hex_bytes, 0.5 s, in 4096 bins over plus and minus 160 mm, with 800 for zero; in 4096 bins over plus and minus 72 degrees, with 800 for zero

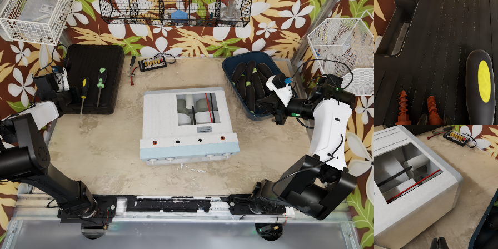R 250 585 399, -72 50 47, 55 1 83, 0. L -469 729 548, -13 64 76, 98 0 17, 14. Camera 834, 1 88 48, 100 -1 0

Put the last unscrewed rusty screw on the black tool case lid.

800800800800800800FFF7FA7FC8097FF7F8801AD5
